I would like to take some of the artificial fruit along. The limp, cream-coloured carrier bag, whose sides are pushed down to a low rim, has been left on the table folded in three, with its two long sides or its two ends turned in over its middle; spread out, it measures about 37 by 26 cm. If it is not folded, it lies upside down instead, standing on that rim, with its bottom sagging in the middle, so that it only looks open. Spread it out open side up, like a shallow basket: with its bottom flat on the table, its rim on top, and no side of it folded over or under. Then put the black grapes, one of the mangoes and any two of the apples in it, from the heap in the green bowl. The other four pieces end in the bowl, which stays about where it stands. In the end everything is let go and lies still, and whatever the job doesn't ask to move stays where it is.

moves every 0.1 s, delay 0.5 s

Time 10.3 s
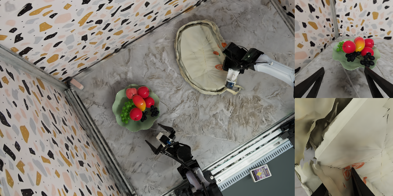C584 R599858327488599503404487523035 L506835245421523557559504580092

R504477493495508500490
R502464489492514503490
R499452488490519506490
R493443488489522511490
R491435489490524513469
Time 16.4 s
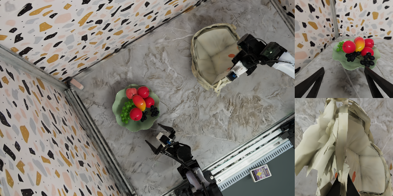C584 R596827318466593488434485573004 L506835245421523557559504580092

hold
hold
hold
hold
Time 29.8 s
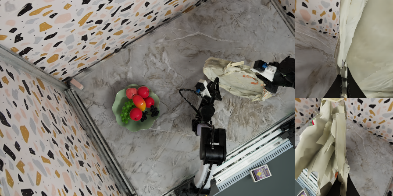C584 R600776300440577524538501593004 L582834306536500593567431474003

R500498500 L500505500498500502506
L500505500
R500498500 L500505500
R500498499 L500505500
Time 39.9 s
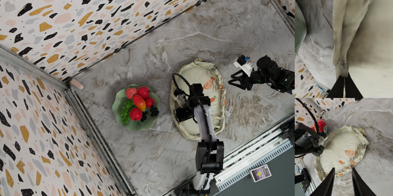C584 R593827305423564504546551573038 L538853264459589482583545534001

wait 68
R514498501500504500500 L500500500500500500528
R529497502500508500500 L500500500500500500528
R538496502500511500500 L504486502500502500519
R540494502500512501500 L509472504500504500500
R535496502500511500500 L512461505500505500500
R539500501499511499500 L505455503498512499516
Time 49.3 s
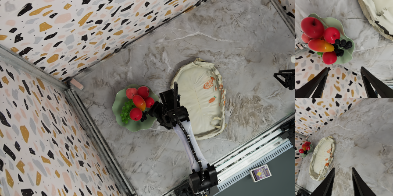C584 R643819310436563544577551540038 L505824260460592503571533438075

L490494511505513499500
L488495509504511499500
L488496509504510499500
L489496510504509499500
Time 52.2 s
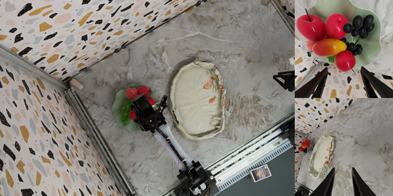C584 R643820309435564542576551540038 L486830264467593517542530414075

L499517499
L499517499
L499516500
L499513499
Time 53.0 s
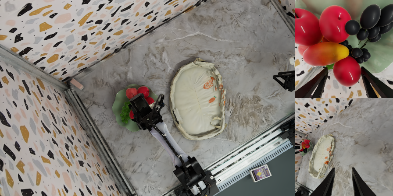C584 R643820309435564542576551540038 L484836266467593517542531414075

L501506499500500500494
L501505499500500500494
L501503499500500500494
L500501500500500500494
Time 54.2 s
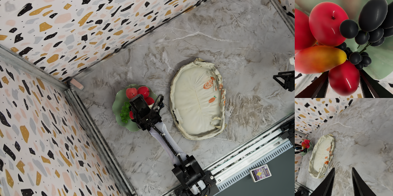C584 R643820309435564542576551540038 L484839265468593517541530414061

hold
L500484500
L500469500
L502453500
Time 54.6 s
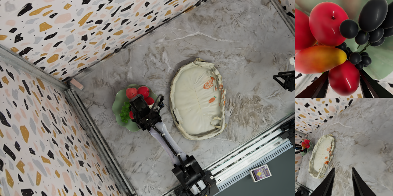C584 R643820309435564542576551540038 L484839265468593517541530414060

L506445498499498500500
L525462492499492495500
L542479488498486491500
L542494486497487490500
L545495487499484490500
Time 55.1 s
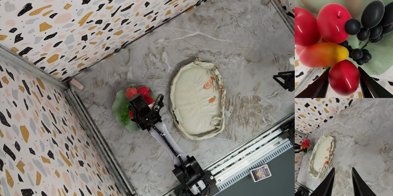C584 R643820309435564542576551540038 L483832267467592519541532415060

L546495486501481489500
L539494486501482491500
L541493488502481491500
L545494490502480491500
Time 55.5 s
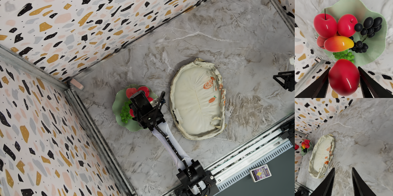C584 R643820309435564542576551540038 L489824267469594517548530418060

L541495490502482491500
L543497489502482491500
L544498489502480491500
L541499488502481491500
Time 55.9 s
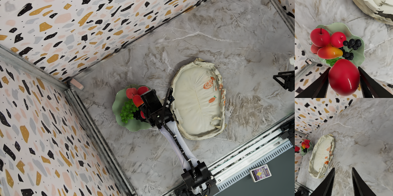C584 R643820309435564542576551540038 L500824266475596513562526426060

L543500490502481491500
L545502490503481491500
L544503491502481492500
L545504493503481492500
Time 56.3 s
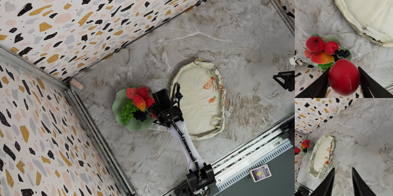C584 R643820309435564542576551540038 L513825265481598512574522437060

L544504495504480492500
L544505494504480492500
L541511495504481492500
L538516497504483493500
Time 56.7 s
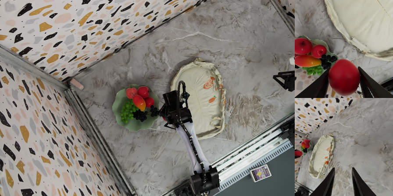C584 R643820309435564542576551540038 L527828262488599510585515449060

L532518497504485495500
L524520500504489497500
L517519502504492498500
L511517503504494499500
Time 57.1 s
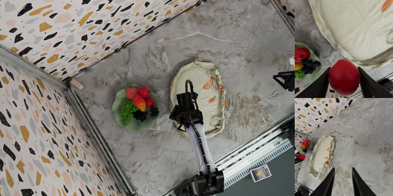C584 R643820309435564542576551540038 L541832261494599510592509463060

L509515503504496500500
L507514502503497500500
L505509501502498501500
L504508501
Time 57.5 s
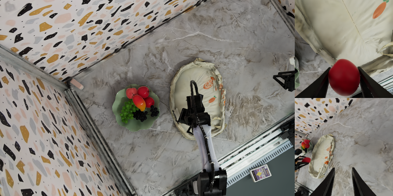C584 R643820309435564542576551540038 L550841259497600509596505471060

L503508500
L502511497
L502512496
L502513496
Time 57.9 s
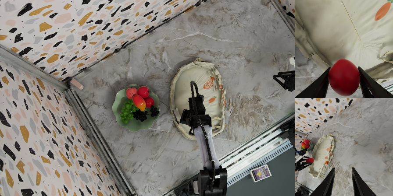C584 R643820309435564542576551540038 L552845260498599512596505474060

L502513497
L502510497
L502507497
L502504496498499501520
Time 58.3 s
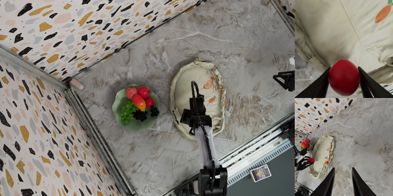C584 R643820309435564542576551540038 L552847261498599514596506474060

L501504495498499501520
L500504495498499501513
L500503496
L500501498
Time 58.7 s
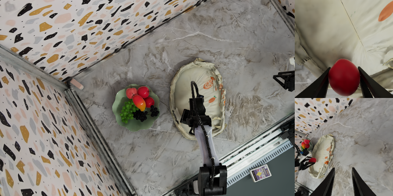C584 R643820309435564542576551540038 L553850261498599514597506474060

hold
hold
hold
hold
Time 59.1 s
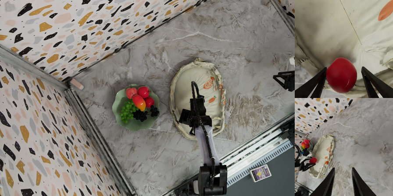C584 R643820309435564542576551540038 L553850260498599513597505475078

hold
L500478497
L500456495
L493439498501498499500
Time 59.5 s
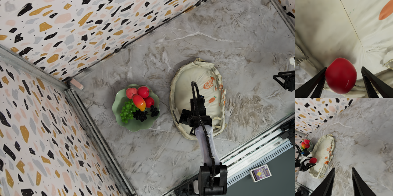C584 R643820309435564542576551540038 L553851260497599513597506475078

L487430501504496499500
L477444500503492498495
L467461498501488497495
L464473498500486497494
L464477502501486496494
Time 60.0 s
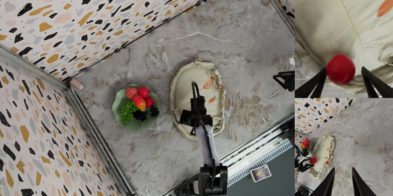C584 R643820309435564542576551540038 L553843260497599511597505475078

L465479507502486496494
L465482509502487495494
L463484510503486495494
L462485510503485495494
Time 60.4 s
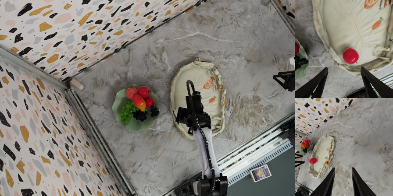C584 R643820309435564542576551540038 L543829262495599515599507487074

L464487509503486495494
L463490510504485496494
L463493511504485495494
L463494511504485496500
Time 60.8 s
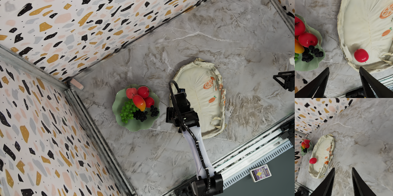C584 R643820309435564542576551540038 L531824265495599515600504502067

L461495512505485496500
L462496512505485496500
L464497512505485496500
L475497509504489496500
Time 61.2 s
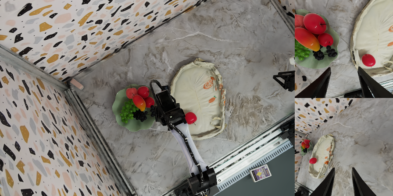C584 R643820309435564542576551540038 L518821268495598517598502519060

L480497507504491496500
L483496507503492497500
L482495508504493497500
L482496506503493498500
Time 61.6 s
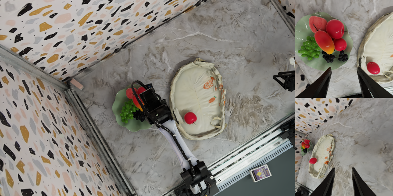C584 R643820309435564542576551540038 L505822272494598519594499535059

L486497504503494498500
L488497503503495498500
L489496504503496498500
L489496505503496498500
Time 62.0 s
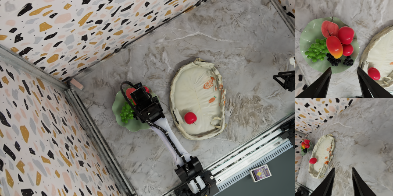C584 R643820309435564542576551540038 L499822274494598520590497543059

L488496505503496498500
L490497503503496498500
L493497502503497498500
L496497501502498499500
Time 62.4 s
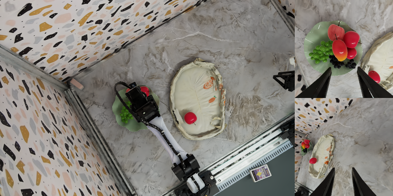C584 R643820309435564542576551540038 L496822275494598520588495547059

L497496502
L497496502
L497496503
L498497502
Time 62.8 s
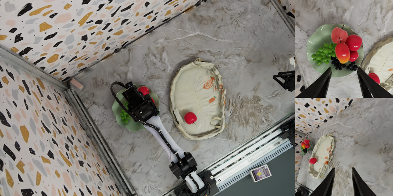C584 R643820309435564542576551540038 L493823276494598520586494550059

L499498501
hold
hold
hold
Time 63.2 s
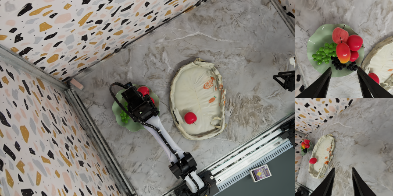C584 R643820309435564542576551540038 L493822276494598521586494551059

hold
hold
L498514503
L496525506501500500500
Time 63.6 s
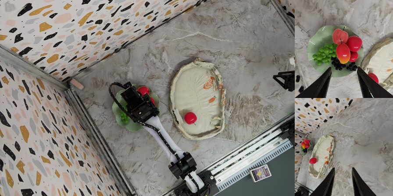C584 R643820309435564542576551540038 L492822276495597522586493551059

L496533508
L495533508
L494524509
L495519509503500502500
L496515508
L498515506
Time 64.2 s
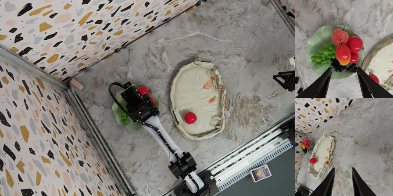C584 R643820309435564542576551540038 L492827277496598521586493551059

L498513506
L499513505
L500514505
L501515504
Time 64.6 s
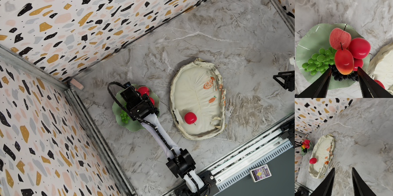C584 R643820309435564542576551540038 L491833278496597522586492551059

L501513503
L501510502
L502507502
L502505502500501500495
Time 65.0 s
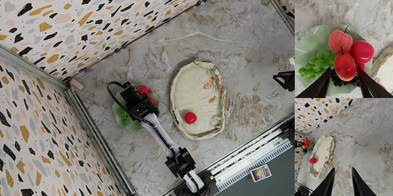C584 R643820309435564542576551540038 L490836280495597523586492551059

L502505502500501500495
L502505501500501500494
L503504501499501499494
L502503500499501499494
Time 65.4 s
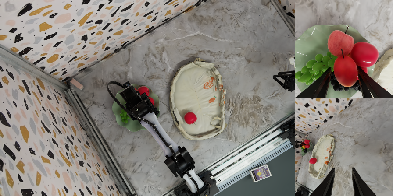C584 R643820309435564542576551540038 L490838280495597523586492551059

L501503499499501500494
L500502498499500500494
L500501498499500500494
L500501498499500500495
